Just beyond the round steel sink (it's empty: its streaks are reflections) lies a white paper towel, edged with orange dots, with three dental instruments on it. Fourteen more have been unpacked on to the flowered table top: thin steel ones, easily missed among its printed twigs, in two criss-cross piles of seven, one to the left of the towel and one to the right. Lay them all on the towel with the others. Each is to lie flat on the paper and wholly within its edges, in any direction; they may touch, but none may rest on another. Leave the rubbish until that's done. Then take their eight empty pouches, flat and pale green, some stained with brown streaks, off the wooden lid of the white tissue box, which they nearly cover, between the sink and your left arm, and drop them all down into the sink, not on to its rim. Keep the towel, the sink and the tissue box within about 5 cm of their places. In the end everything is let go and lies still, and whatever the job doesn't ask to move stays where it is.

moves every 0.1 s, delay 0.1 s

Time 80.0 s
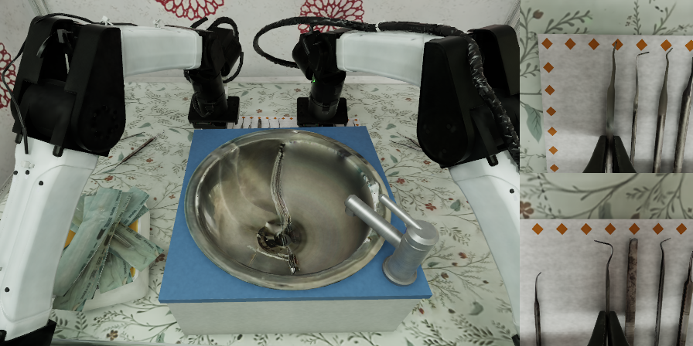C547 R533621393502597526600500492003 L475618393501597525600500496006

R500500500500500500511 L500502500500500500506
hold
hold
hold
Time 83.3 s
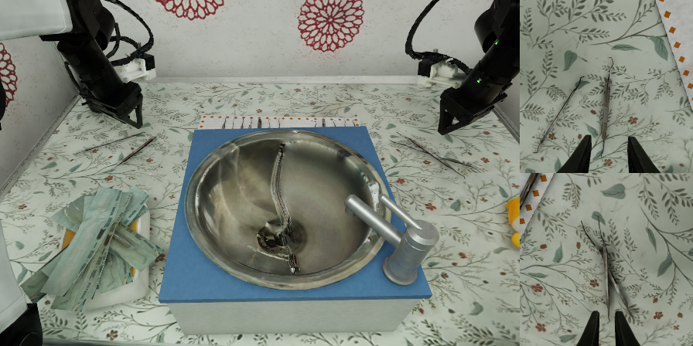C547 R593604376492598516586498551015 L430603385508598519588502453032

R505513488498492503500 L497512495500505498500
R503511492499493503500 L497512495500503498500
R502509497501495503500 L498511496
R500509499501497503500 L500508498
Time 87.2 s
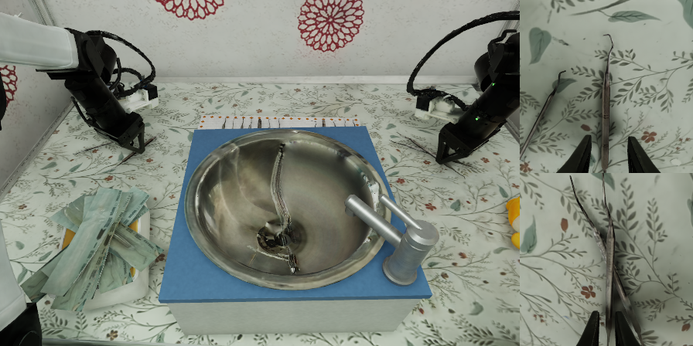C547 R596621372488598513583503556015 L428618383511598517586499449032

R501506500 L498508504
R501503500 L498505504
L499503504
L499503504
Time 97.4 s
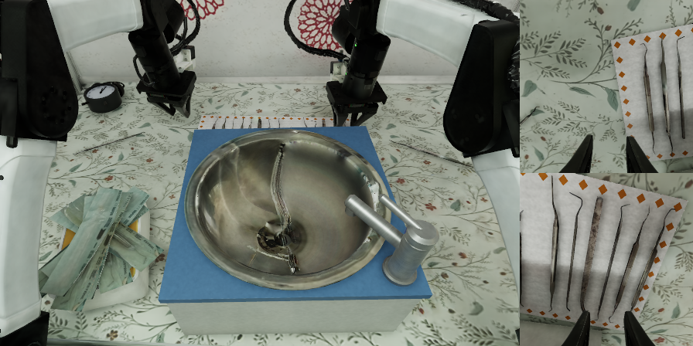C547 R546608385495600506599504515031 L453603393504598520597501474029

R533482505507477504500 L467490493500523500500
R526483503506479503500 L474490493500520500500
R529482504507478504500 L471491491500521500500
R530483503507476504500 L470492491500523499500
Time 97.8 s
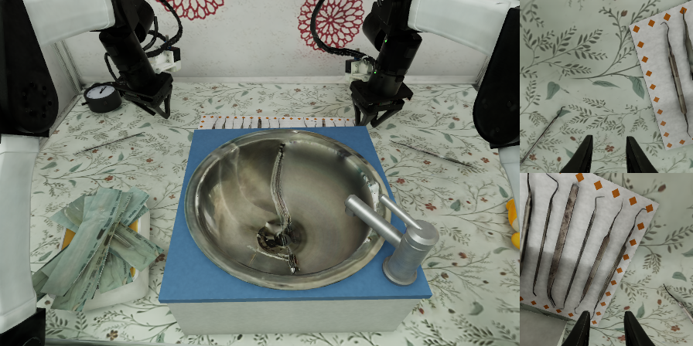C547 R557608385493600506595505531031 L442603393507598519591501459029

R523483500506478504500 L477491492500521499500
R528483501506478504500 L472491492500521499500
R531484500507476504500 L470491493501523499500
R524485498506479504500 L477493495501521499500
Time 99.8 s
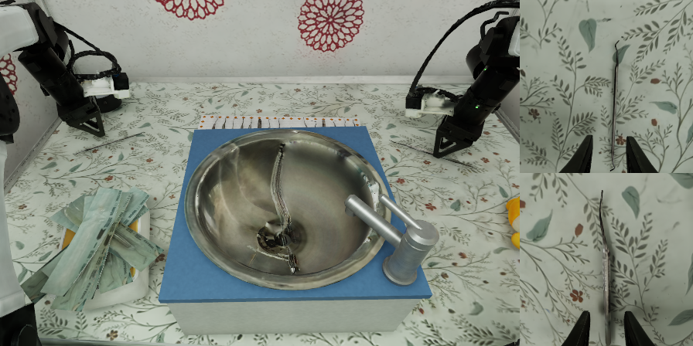C547 R595620378486599505556504582031 L407612392515598511549503413029

R496499502504498504500 L502520496498501496500
R496499501503498504500 L502519496498501496500
R496499501503498504500 L503520495497501496500
R496501500502498504500 L503520495497501496500
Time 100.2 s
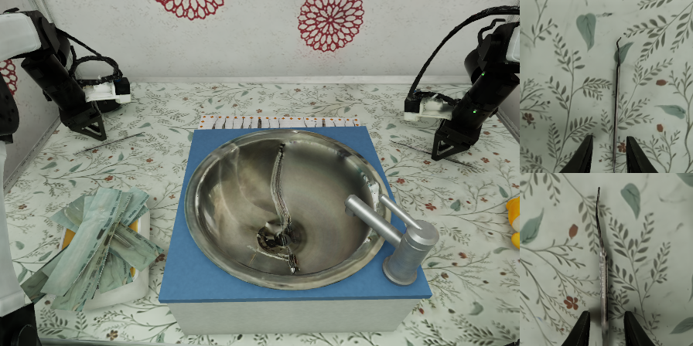C547 R595622379487599506556502583031 L407615392515598512549503413029

R495502498502498504500 L503519494497501496500
R495500498501498504500 L503518493497501496500
R495499497501498504500 L503516493497501496500
R495499497501498504500 L503513494497501497500
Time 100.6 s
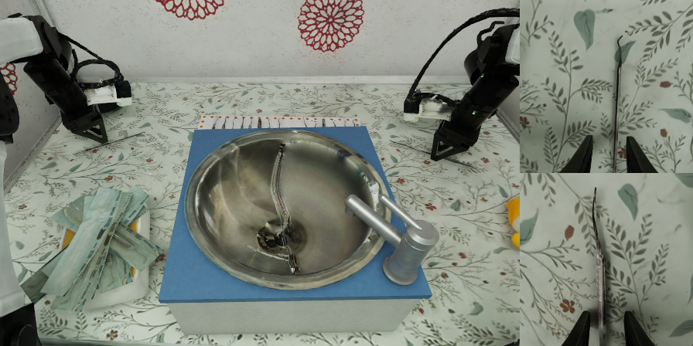C547 R595623379487599507556501583031 L407617392515598512549503413029

R495499497501498504500 L503511494497501497500
R495499497501498504500 L503511494497501496500
R495499497501499504500 L503511494497501497500
R496499497 L502509495497501497500
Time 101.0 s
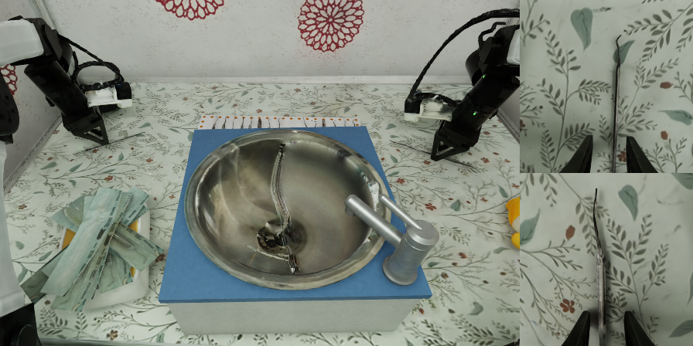C547 R595623379485599508555501583031 L407618392517598512549502413029

R496499498 L502505496
R497499498 L502501499
R499499498 L501497500
R500499498 L500497500
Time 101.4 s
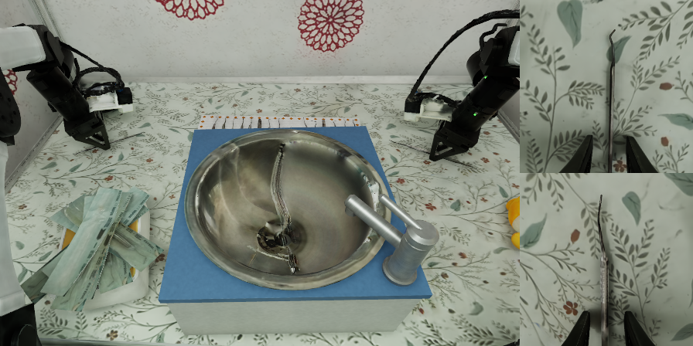C547 R594623379483598509555502584031 L408621391519598510548500412029

L500497500
L500497500
L500497501
L500497501
L500497501
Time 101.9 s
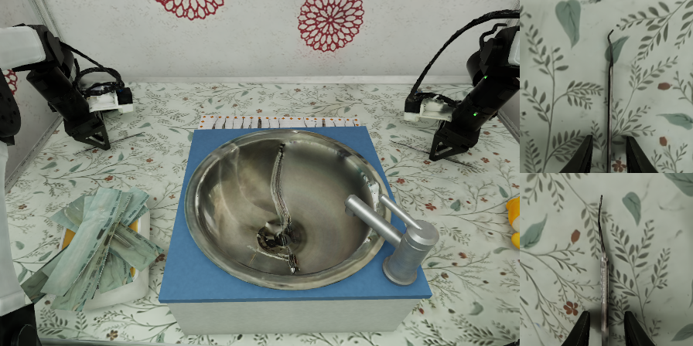C547 R594623379483598509555502584031 L408621391519598509548499412029

L500497502
L499498502
L500499502
hold
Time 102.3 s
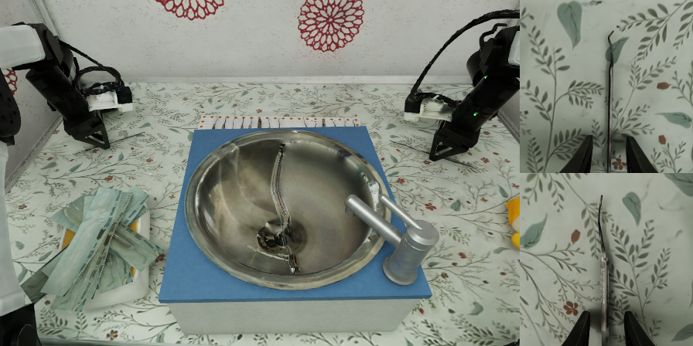C547 R594623379483598509555502584031 L408620391519598509548499412029

hold
R500500499499500499468 L500502501501500501471
R500500500499500499468 L500504501501500501471
R501500501500500499488 L499504501500500501489
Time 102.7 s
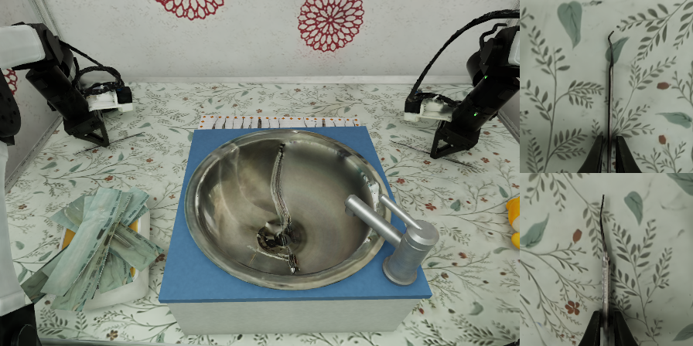C547 R594623378483598508555503584009 L408620391519598509548499412007

R502500502501500499495 L499504499
R502499503501500499495 L499504499
R501499503501500499495 L499503500
R502492503 L499495500
R502485503 L499486500
R501468504 L500470500500499501498
R499452507502502499495 L501459499500498500498
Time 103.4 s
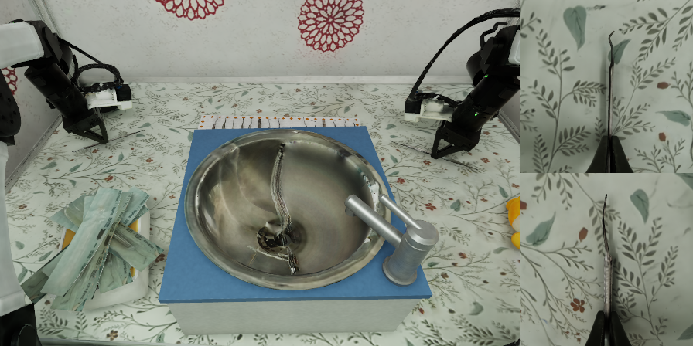C547 R594622377482598507555504583005 L407618392519598510548500412002

R492448512502506499495 L507458496499494500498
R485451513501510500495 L512462493497491500498
R472463512500516500495 L521471492496485499498
R462474512498520501495 L528470496498482500498
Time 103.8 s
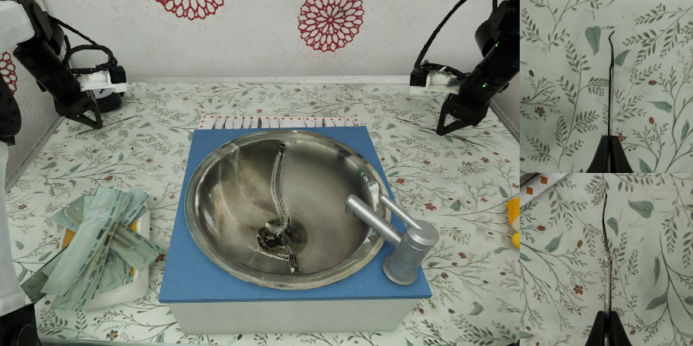C547 R592608382483598511559501581005 L408609392518598511552500415002

R470488507497517501495 L523473498500484501498
R470491510498520501495 L524476499501482502498
R470496512499523500495 L524480500502479502498
R476498512499521500495 L520485501502481502498
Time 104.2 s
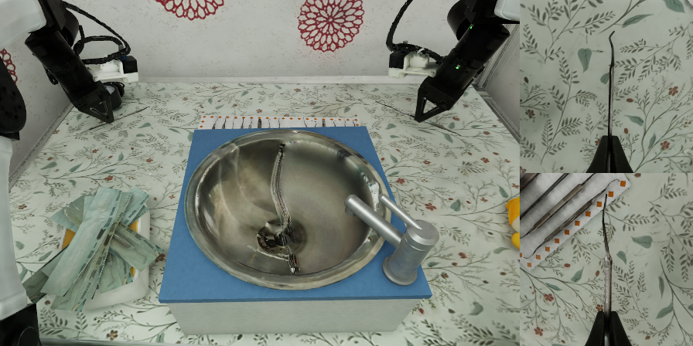C547 R581602385483598511570504571005 L417604391518598510563497423002

R470498513500521500495 L524485504503480502498
R465499515501522500495 L525484507504478503498
R470502514501520500495 L521485506504480503498
R466503514501521500496 L524484506504480503498
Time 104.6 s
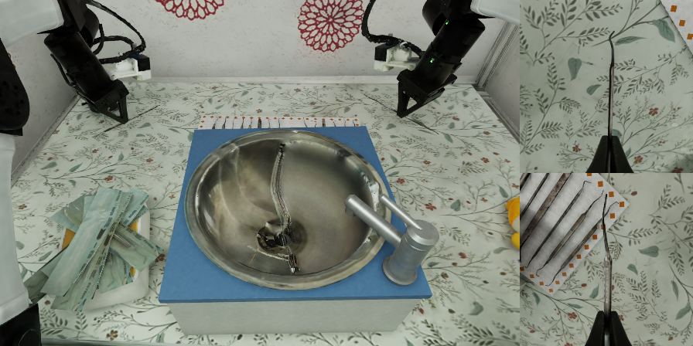C547 R571600386485598512582506557005 L425604390515598511575496434002

R465504516502523500495 L525485507505478503498
R469505516502521500496 L522486505504480503498
R465506515502521500496 L524486505505479502498
R463506514502522500496 L526486506505478502498
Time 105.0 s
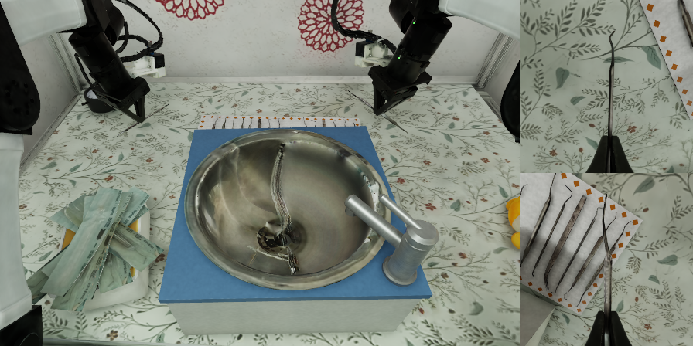C547 R560600387487598513590506543005 L434604390512598513585496447002

R466506514502521500495 L523486505505479502498
R463507511502522500496 L526486507505479503498
R462508509502522500496 L527487506505478503498
R463509507501522500496 L526487506505479503498
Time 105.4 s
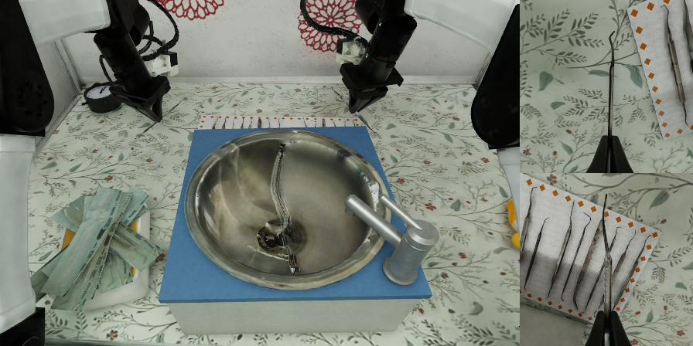C547 R547600389488598516596507527005 L443604390509599514593497462002

R461510505501522500496 L527489507505479502498
R460512504502522501496 L526491508506479502498
R460513503502522500495 L526493510506479502498
R461519502502520500495 L526503510505480502498
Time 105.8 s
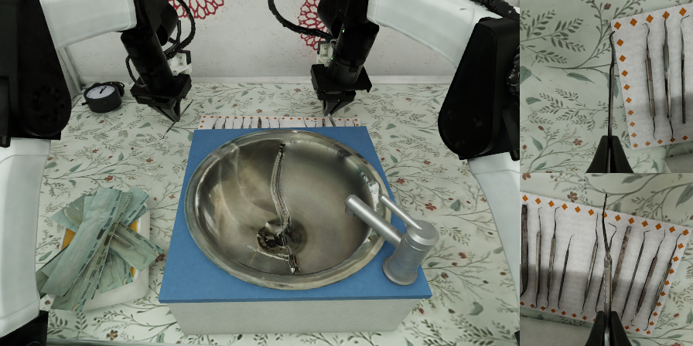C547 R534601388490598518599508510005 L454603389506599515597498478002

R464524504503518500495 L525512510505482502498
R478523504502514499495 L516515509503486502498
R489527509503511499495 L507523508503489503498
R496530512503508499495 L500526507502492503498
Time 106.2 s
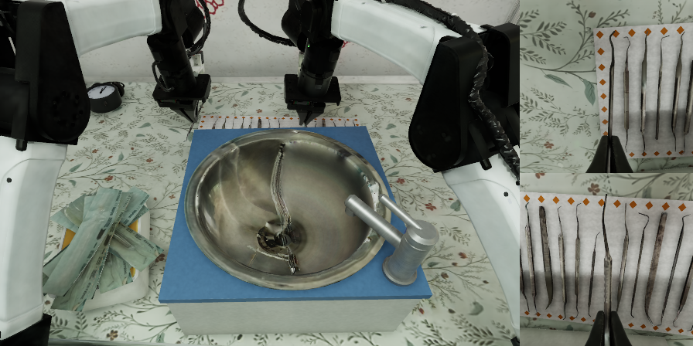C547 R522605385492598518600509498005 L462605389504598518599498490002

R498533513503506498495 L498527506503494503498
R498529513503505499495 L499526505503496503498
R496523513504504499495 L500521505503497503498
R498523512504503499495 L500517506503497503498
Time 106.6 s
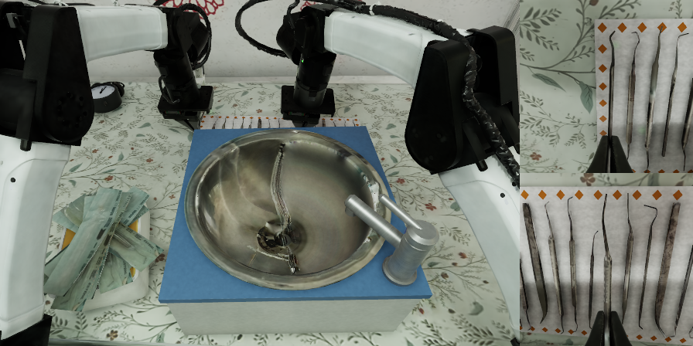C547 R522612385493598517599508494005 L462612389503598518600498494002

R499523511503502498495 L500515506503498503498
R500523511503502498495 L499516504502498503498
R499520511504502499495 L499516502501498503498
R500521510504502499495 L499516502501498503498
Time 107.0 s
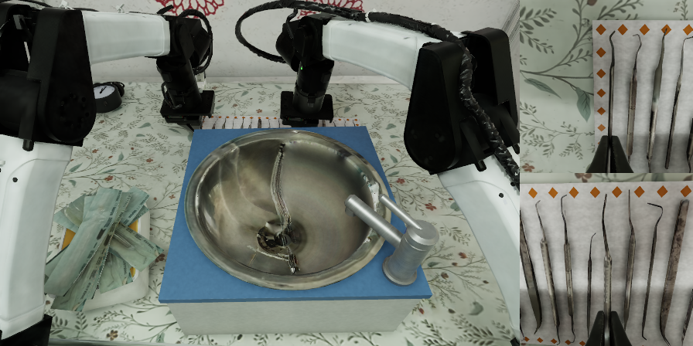C547 R522615385493598517599508493005 L463614390503598519600498495002

R500520510503502498495 L499516502502498503498
R499512512504502499495 L498513501502498503498
R498508513505502499495 L499511501502498503498
R499508512505502499495 L499507503502498503498
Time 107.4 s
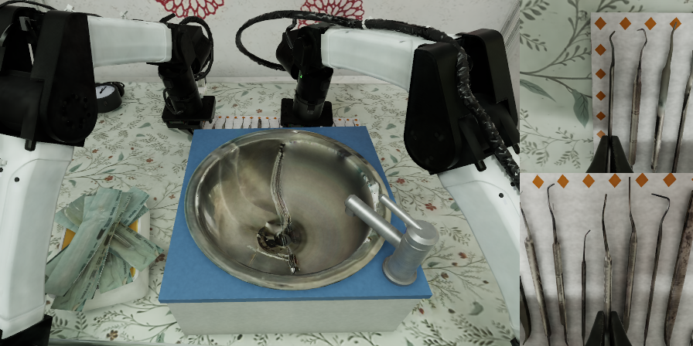C547 R522619385494599516599508493005 L462617390503598519600498495002

R499508512505502499495 L499505503502498503498
R499509511504502499495 L499505502502498503498
R500509510504502499495 L499505502502498503498
R501509508503502499495 L499505501
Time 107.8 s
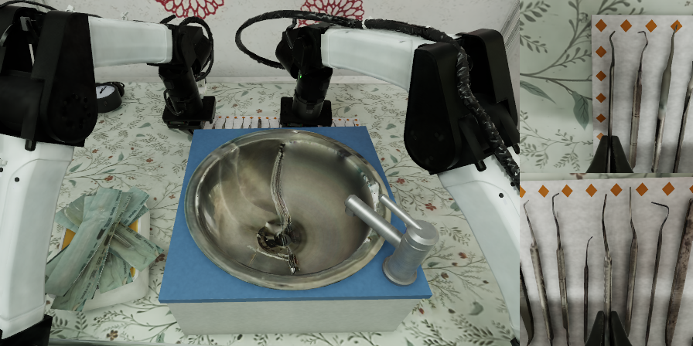C547 R522618386493598518599508492005 L463618391502598520600499496002

R501508505 L498503501
R501506502 L498502501
R500503501 L499502500
L499502499
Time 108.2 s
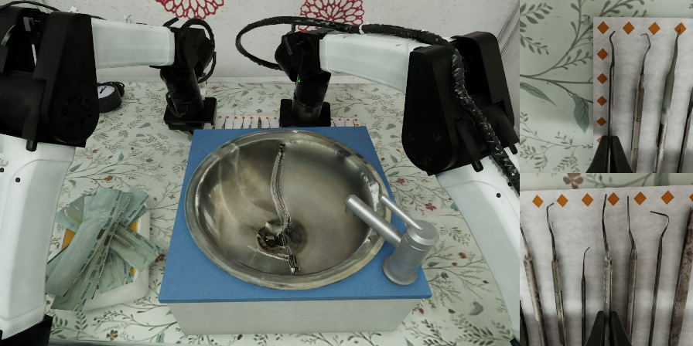C547 R522621388495598520599507491005 L462618391500598521600501497002

hold
hold
hold
R499498499
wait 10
R500499500500499500514 L500500500499501500514
R500499500500499500508 L500500499499501500509
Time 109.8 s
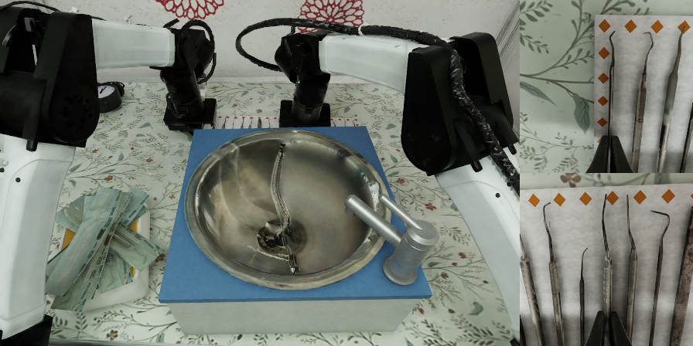C547 R522621388495598520599507491006 L462619391500598521600501497003

R500499500500500500506 L500500500499501500506
L501498500
L501497501
L501496502
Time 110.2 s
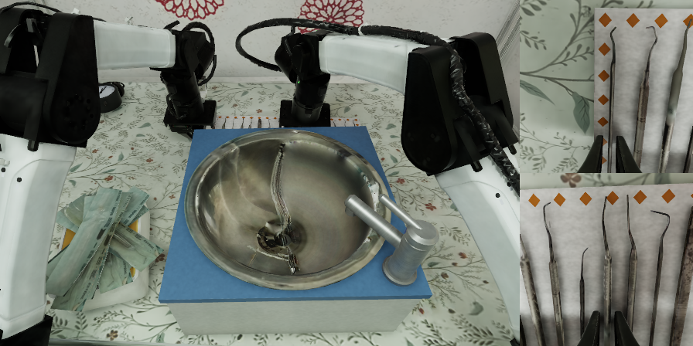C547 R522621388495598520599507491014 L462620390499598520600501497012

L500496503
R500493500 L500489502
R500487500 L500483501
R500473500 L500465500
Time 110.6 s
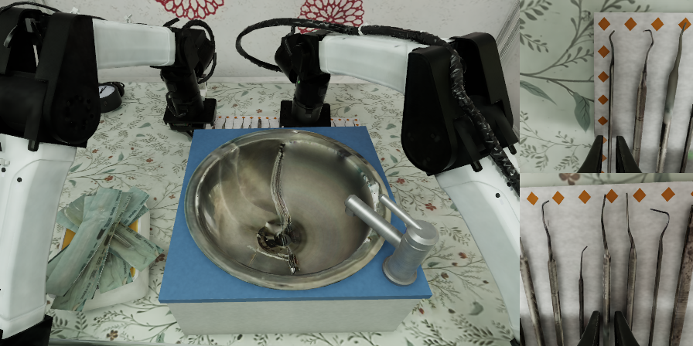C547 R522621388495598520599507491014 L462618391499598520600501496012

R500462501 L500450499
R504454499501499501500 L498438492500499500500
R509454496502499501500 L496434483
R520467490498499498500 L491445468496497500500
